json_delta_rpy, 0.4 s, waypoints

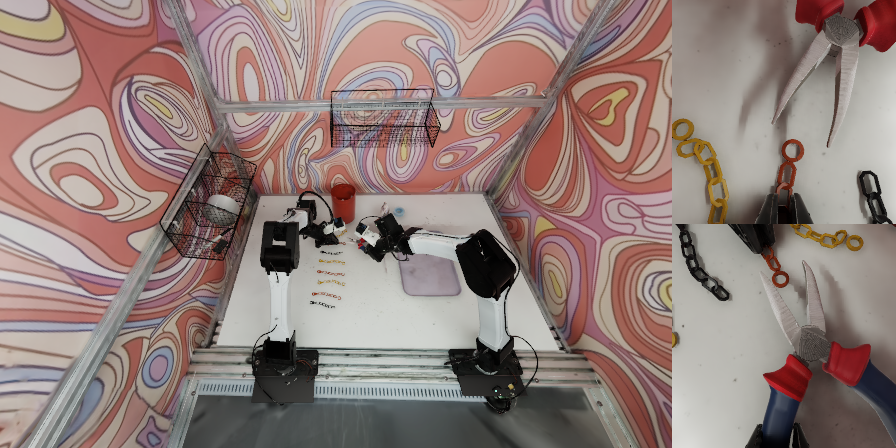R 388 24 40, 34 49 -80, 83 -55 1, 16. L 452 150 14, 5 -70 -71, -100 -9 1, 9. Camera -154 115 880, 63 3 -78, 0 -100 -4

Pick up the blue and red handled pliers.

{"right": {"position": {"x": -18.0, "y": -45.3, "z": 45.1}, "rotation": {"roll": 2.6, "pitch": -3.2, "yaw": -1.0}, "grip": 0.01}, "left": {"position": {"x": 0.4, "y": 0.5, "z": -0.1}, "rotation": {"roll": 0.0, "pitch": 0.0, "yaw": -0.1}, "grip": 0.08}}
